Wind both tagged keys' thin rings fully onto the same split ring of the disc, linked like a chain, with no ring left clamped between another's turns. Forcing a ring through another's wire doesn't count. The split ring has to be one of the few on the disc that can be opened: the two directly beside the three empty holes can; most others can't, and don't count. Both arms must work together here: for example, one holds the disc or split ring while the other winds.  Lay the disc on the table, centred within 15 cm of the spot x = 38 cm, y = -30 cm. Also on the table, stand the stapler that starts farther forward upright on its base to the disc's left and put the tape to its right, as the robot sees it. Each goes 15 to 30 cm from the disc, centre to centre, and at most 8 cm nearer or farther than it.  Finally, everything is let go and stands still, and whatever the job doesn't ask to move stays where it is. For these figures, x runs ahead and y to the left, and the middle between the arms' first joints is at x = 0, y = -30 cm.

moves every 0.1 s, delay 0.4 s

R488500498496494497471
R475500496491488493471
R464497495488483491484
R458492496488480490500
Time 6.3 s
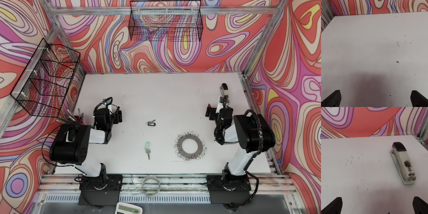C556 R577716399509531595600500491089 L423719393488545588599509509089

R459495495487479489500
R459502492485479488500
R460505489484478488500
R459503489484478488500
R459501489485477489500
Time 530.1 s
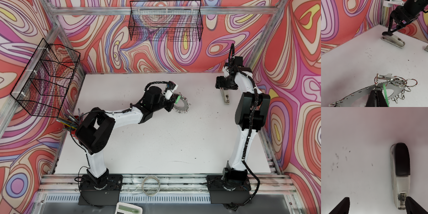C556 R589711429494590544600507498070 L518692398572534560564498424002

R515508499496503495500
R513506498497503496500
R511505497498503497500
R510503497498503498500
R509503497498503499500
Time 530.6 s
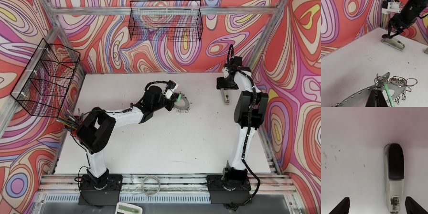C556 R592714430499591540600501500070 L519691398573532560564498423002

R509503497498504499500
R509503497498504499500
R508502497499503499500
R505501498
R502500499
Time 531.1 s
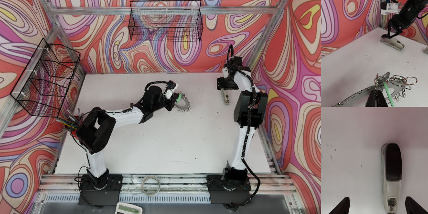C556 R593715430501592539600499500070 L519691398573532560564498423002

hold
hold
hold
hold
L492512494
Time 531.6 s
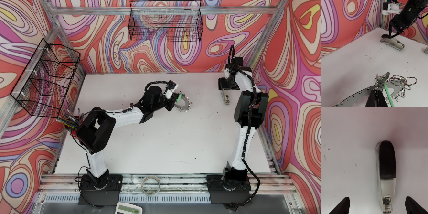C556 R595715429503592538600498498070 L519691398573532560564498423002

L485524488498500502500
L476532480497500503500
L471531475497500503500
L467516473499500502500
L463504474500499502500
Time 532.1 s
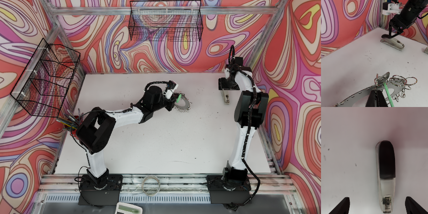C556 R595715429503592538600498497070 L519692397573532560564498423002

L473492483
L473494482502500500500
L471504478499500502500
L473509480498500503500
L472513480497499504500
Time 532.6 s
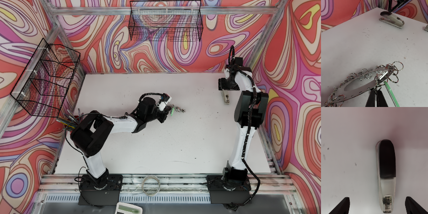C556 R595716429503593538600498497070 L509706387571542557563497423002

L471518478495500505500
L467527473493500507500
L467531472492500508500
L472536473492500508500
L476539473492500508500
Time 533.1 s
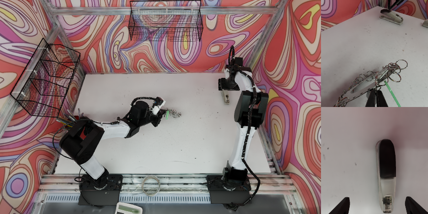C556 R595716429503593538600498497070 L501706381571542557563499422002

L485539475493499507500
L494536478495499506500
L501532483497499505500
L504531486497498504500
L500523491497496503500
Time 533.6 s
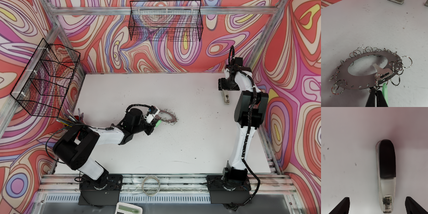C556 R595716429503592538600498497070 L492717373567552553563498422002

L498521492497495502500
L496522491496495503500
L496523490496496503500
L493521491496496503500
L491522491495496503500
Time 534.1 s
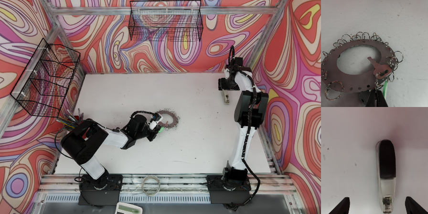C556 R595716429503592538600498497070 L495724368567555551561499421002

L492522491495496504500
L493522490495496504500
L494523489495497504500
L492523490494497504500
L490523491494497505500
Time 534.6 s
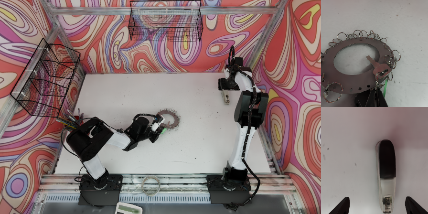C556 R595716429503592538600498497070 L498726367567553552561500421002

L488522491494496505500
L487521491494496505500
L487520491494497505500
L486520491494497505500
L487520491494497505500
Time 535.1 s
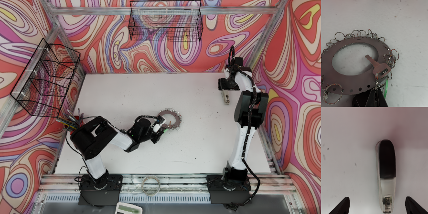C556 R595716429503592538600498497070 L500727367567552552561500421002

L487519492494497505500
L489517493494498505500
L492513494496499504500
L494511495496499504500
L495509496497499503500
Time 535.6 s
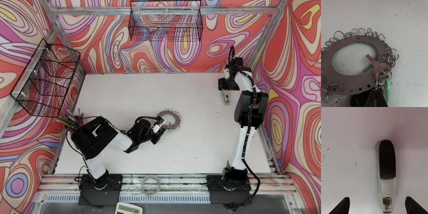C556 R595716429503592538600498497070 L499728366567553553563499422002

L496507497497499503500
L497506498498500502500
L498505498
L498504499
L499503499
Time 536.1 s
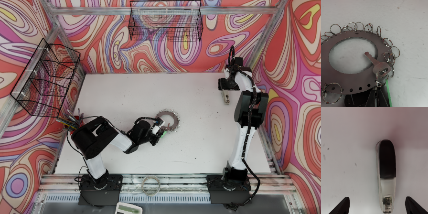C556 R595716429503592538600498497070 L498731365565555552563498423002

L499503499
L499502499
hold
hold
hold
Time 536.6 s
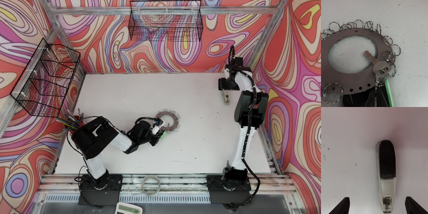C556 R595716429503592538600498497070 L497732365564557551564498423002

hold
hold
hold
hold
L501498501
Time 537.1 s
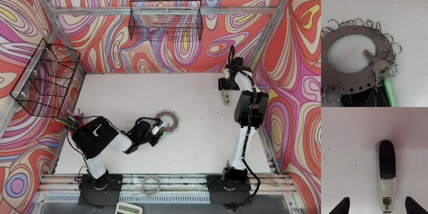C556 R595716429503592538600498497070 L497732364564558551564498423002

L501498501
L501498501
L501498501
L501498501
L501498501
L501498501
L501498501
L501498501
L501498501
L501498502
L501498502
L501498501
L501498501
L501498501
L501498501
L501498501
L501498501
L501498501
L501498501
L501498501
L503499505
L505499507
L505499508
L506500510
L505500511
L505501511
L504500510
L504500508
L503500506
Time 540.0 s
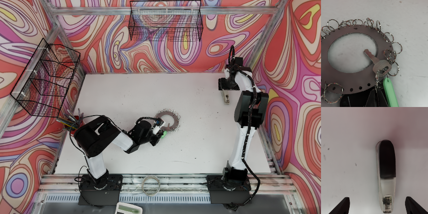C556 R595716429503592538600498497070 L498733366564558551563499423002

L503500504
L502499503
L502499503
L502499503
L502499502
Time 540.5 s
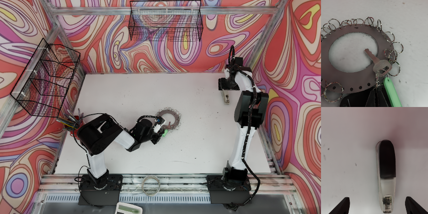C556 R595716429503592538600498497070 L499734368563557552564499423002

L501499502
hold
hold
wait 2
L501500500500500500514
L501500500500500500510
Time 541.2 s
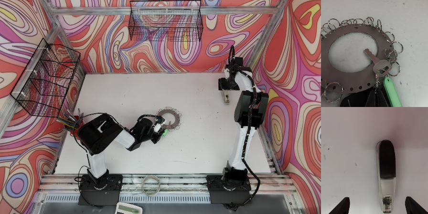C556 R595716429503592538600498497070 L499734369564558551563498423002

L500499500500500500506
hold
hold
hold
hold
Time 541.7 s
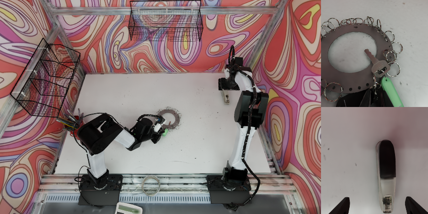C556 R595716429503592538600498497070 L499734369564558551563498423012

hold
L498495498
L495491495
L492485493
L491481492
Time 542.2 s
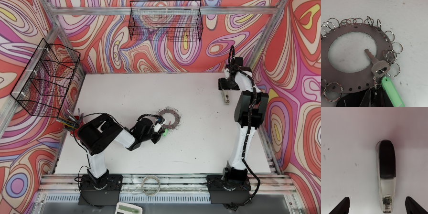C556 R595716429503592538600498497070 L499734369564558551563498423012

L489469492
L488461491
L490467492
L489468490
L486473488498499501500
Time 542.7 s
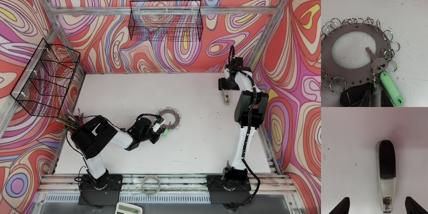C556 R595716429503592538600498497070 L497730367563559550563498423012

L487476491
L484469494500497500500
L479469496500495500500
L479468497501494500500
L474465499502492499500
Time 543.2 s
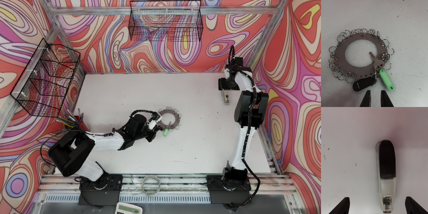C556 R595716429503592538600498497070 L493717364563558551564498423012

L469469501501489499500
L464470501500487500500
L463469501500486499500
L462469501500486499500
L461471501500485499500
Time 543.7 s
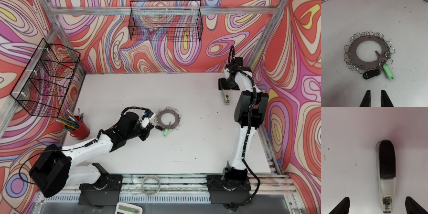C556 R595716429503592538600498497070 L484706362560558555568499427012

R505509503500499501500 L461472500500485500500
R511517506500498501500 L461471500500486500500
R515524509500496500500 L461471500501486500500
R515531509499496500500 L461470499501486499500
R511539507498496500500 L462471498501486499500
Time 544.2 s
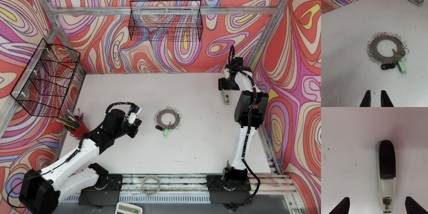C556 R595716429503592538600498497070 L469696362550558564580499440012

R506543506497496500500 L463471498501487499500
R502542504497497501500 L464470498501488499500
R501542503497498501500 L465470497501489499500
R501541501497499501500 L469471497502491499500
R501535500497499500500 L480478497502495500500
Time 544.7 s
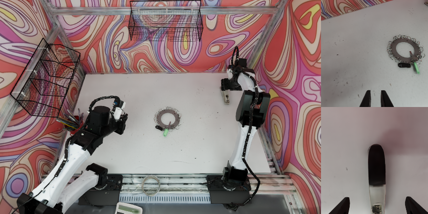C556 R600719431502591541600498499070 L453686362535559573590499457012

R501533500 L485481497502497500500
R501531501 L487482498502497500500
R501531500497499500500 L486480500503496500500
R501532499496499501500 L489481501504498500500
R501531498496499501500 L492483501504499499500
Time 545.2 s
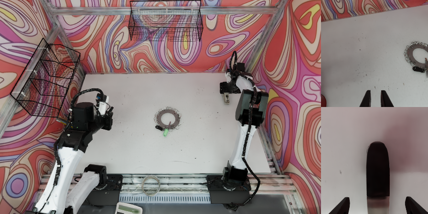C556 R600726432501591540600498501070 L438677362522560577596498473012

R501530497496499501500 L493484501504499499500
R501529497496499501500 L495484501504500500500
R501528497496499501500 L496483502505500500500
R501528497496500500500 L495484503504500500500
R500528497496500500500 L495485503504499500500
